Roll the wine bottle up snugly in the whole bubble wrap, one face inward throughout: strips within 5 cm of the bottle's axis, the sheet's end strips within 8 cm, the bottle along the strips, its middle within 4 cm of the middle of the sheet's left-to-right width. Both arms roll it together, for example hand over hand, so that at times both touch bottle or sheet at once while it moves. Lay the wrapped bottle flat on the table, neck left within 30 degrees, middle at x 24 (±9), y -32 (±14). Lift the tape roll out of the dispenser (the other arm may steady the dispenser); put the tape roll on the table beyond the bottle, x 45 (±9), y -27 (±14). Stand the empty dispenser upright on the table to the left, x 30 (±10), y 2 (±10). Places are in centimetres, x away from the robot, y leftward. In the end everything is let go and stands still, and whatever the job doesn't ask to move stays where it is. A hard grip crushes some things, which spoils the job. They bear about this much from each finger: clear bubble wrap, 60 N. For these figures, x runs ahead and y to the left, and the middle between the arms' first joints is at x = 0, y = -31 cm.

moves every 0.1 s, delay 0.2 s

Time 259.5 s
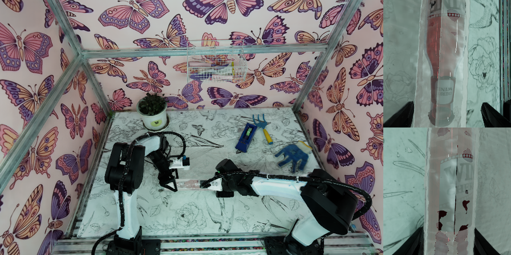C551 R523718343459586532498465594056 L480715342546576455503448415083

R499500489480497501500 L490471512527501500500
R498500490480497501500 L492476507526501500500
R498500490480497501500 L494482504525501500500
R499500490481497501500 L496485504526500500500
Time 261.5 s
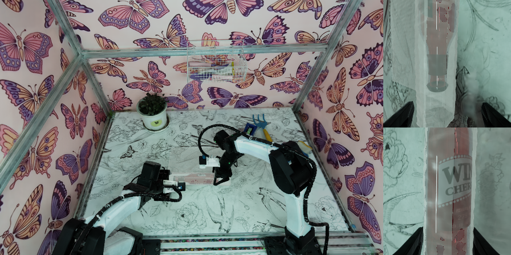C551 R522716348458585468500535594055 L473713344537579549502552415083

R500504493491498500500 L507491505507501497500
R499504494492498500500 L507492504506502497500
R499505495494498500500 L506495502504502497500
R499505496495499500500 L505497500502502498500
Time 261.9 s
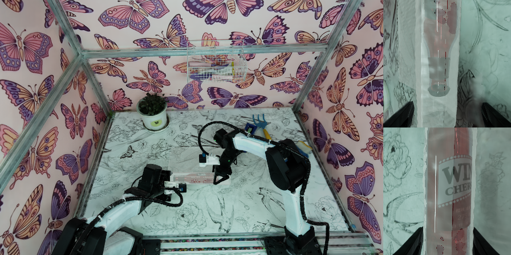C551 R522716349458583463500541591055 L474714346538575555502558419083

R499505496496499501500 L505497499
R499505496497499500500 L504497498
R499505496497498500500 L504497498
R499505496497498500500 L504497497
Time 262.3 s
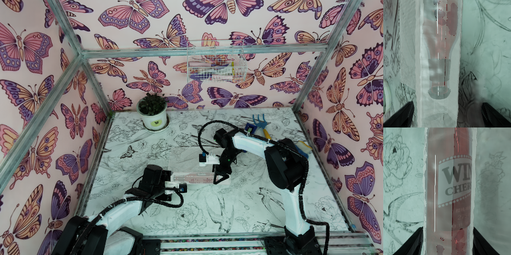C551 R522716349458582461500543590055 L475714346538574556502560420083

R499505496497498500500 L504496497
R499505496497498500500 L503496497
R499505496497498500500 L503496497
R499505496497499500500 L503496497
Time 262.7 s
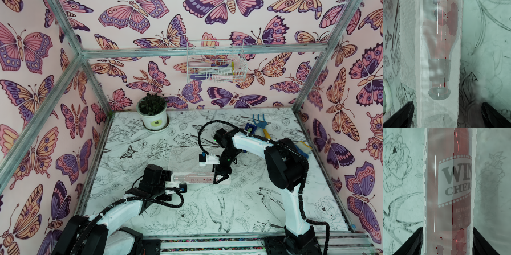C551 R522716349458582461500543590055 L475714346538574556502560420083

R499505496497499500500 L503497497
R499505496497499500500 L502498499
R499505496
R499505496
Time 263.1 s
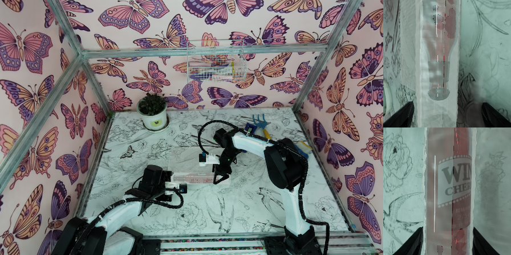C551 R522716349458582461500543590055 L475714345539573555502560420083

R499505496 L500499501
R499505496 L500498502
R499505496 L500499502
R499505496 L500498502
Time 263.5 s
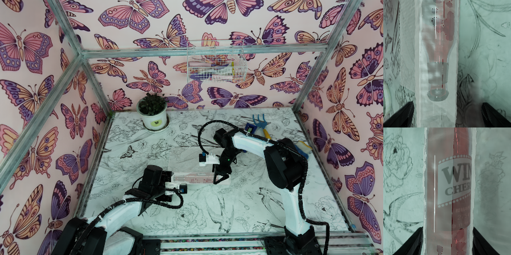C551 R522716349458582461500543590055 L476714345540573555502559420083

R499505496 L500499502
R499505496 L500498502
R499505496 L500499502
R499505496 L500499502
R499505496 L502496508502499499500
R499505496 L505494515504500499500
R499505496 L507496521503500499500
R499505496 L508498525
R499505496 L508498523502499499500
R499505496 L507496520503500499500
R499504494497498500500 L506494515503500499495
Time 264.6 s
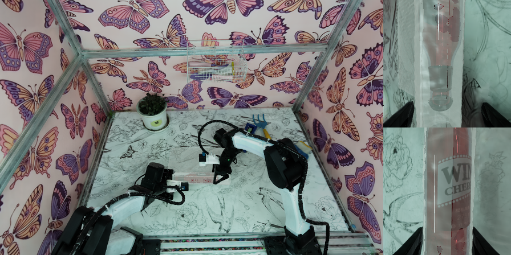C551 R522716349458581461500544590055 L477716348540575554501558418083

R500504493496498500500 L505497511502499499495
R500503492494498500500 L503500504499499499492
R500502490492498500500 L502503499496499500492
R501500487490498500500 L501503491492499500492
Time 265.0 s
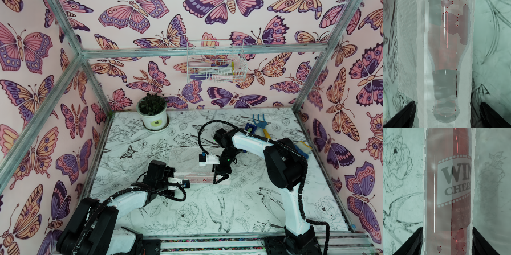C551 R522716349458581460500544590055 L478716351539575553501557418078

R501498483488498500500 L500503484489499500492
R501497481487499500500 L500501479488499500492
R501496480486499500500 L500501473487499500492
R501496481487499500500 L501500471488499499492
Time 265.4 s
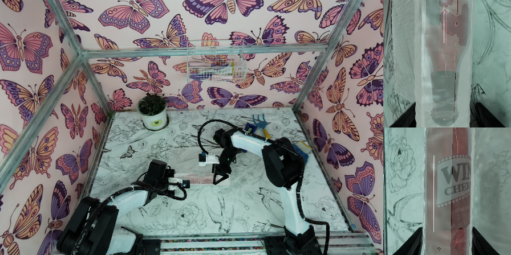C551 R522716348457579456499549587055 L478717349539578550502553416066

R500496483489499500500 L502500472489499499492
R500496484490500500500 L502500474490500499492
R501496485490500499500 L503501476491501499492
R501496489491501499514 L503501480490503499492
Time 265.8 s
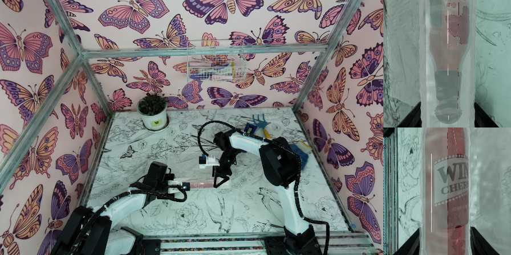C551 R522716343458574447497557582055 L478716343538581544504547412056

R503495493492501498513 L504501483489504499495
R505490502498501498523 L504501487487504499495
R507485511505500499516 L503501490485504499506
R507482522515500500510 L503501493484504499500
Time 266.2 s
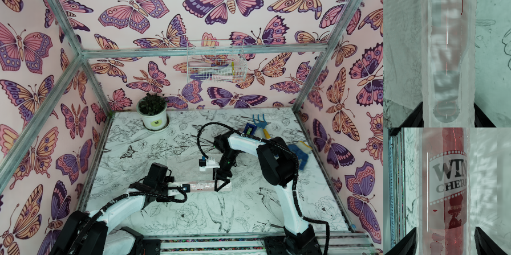C551 R523716340459570441499564577070 L478716339539584539505540408054

R509480532523500502500 L503501494484504499500
R509475536530501503500 L503501494483505499500
R507471535533502504500 L502501494483505499500
R502470525533502505500 L502500495483504499500
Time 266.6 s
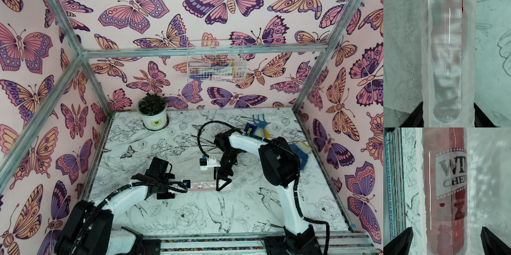C551 R525715343462575446499558581082 L479716339539588527505527404053

R498472521533502505500 L501500495484503499500
R496476517532501505500 L501500495484503499500
R493478515532501506500 L501499496484503499500
R492478513532501506500 L501499496484503499500
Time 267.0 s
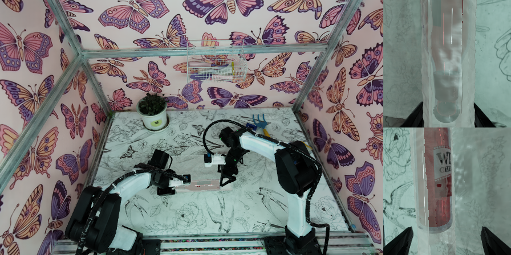C551 R529711348461587469500533594082 L479716340539591514504513401053

R491477513532501506500 L501498497484503499500
R490475515532501507500 L500498497484502498500
R489475516532501507500 L500497496484502498500
R489475516533502507500 L500497496483501498500
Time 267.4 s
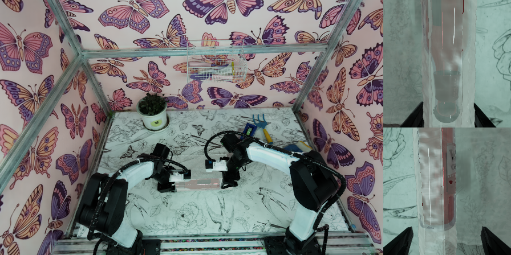C551 R530711347462592492499509600082 L479716342539592501504499400053

R488475516533502507500 L500496498484501498500
R487474517534502508500 L500496498483501498500
R486473519534502509500 L501495497483501498500
R485474519533501510500 L500494497483500498500
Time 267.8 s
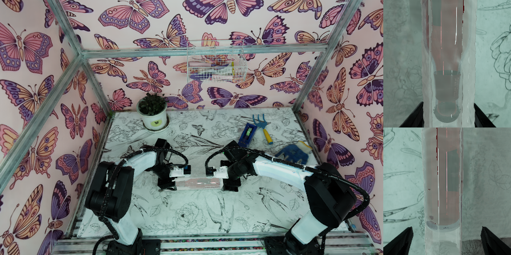C551 R530711346463592514497484599082 L479716343540591488503485401053

R483474520532501510500 L500494497483500498500
R482476520530501511500 L500493496482499498500
R480477520528500511500 L500493496481499498500
R481478519524499510500 L500493496482498498500
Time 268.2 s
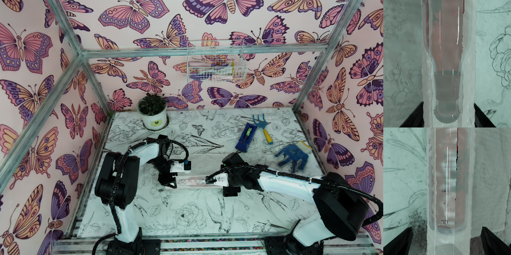C551 R530713346463586535496461592082 L479717345539589476502473404053

R481477518521499510500 L500493496484498498500
R482476517517499509500 L500493494487498498500
R484480514513499508500 L500494495489498498500
R486483512511498507500 L500494496490498498500
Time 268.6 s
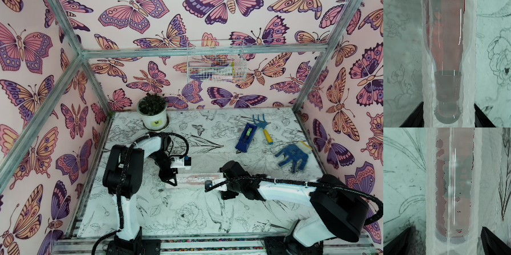C551 R528715347461579548497447585082 L479717347539586466502462407053

R488486509509498506500 L500494497490498498500
R489488507507498505500 L500495497492498498500
R488489506506498505500 L500496497493498498500
R488487506505498505500 L500496496494498498500
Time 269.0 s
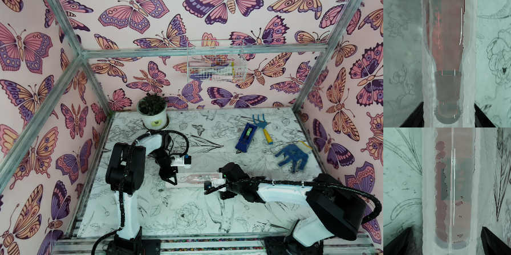C551 R527716349461576552496443582082 L479717348539584463502459409053

R490487505505498505500 L500495496494498498500
R491487504504498505500 L500495496494498498500
R491487504504498505500 L500495496494498498500
R492487504504498504500 L500495495494498498500
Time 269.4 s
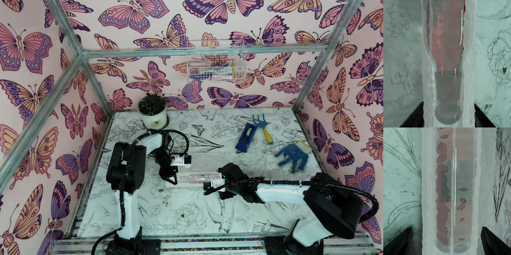C551 R527716349460575553497442581082 L479717349539584462502458409053

R491487504504498504500 L500495495494498498500
R492487504504498504500 L500495495494498498500
R492488503503498504500 L501495495495499498500
R494489503503499504500 L502495495497499498500
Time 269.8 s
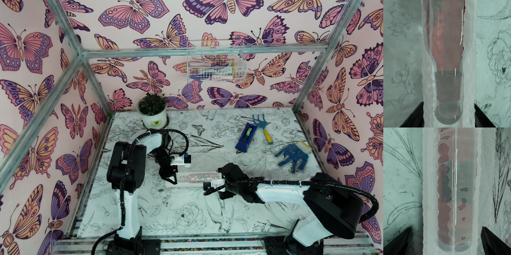C551 R526716349460575553496441581082 L479717349540583461503456410053

R495491503502499503500 L503496495
R497492502502500503500 L503496496
R498494501 L502496496
R498496500 L502497497
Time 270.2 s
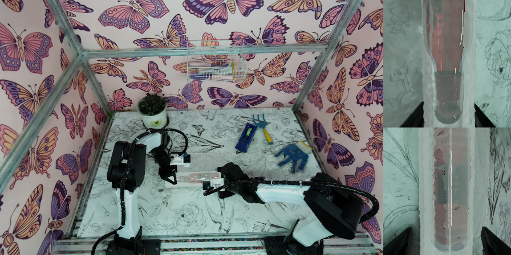C551 R525714350458573554497439579082 L479717348540582460504454411053

L502497497
L501498498
L501498499
L501499499
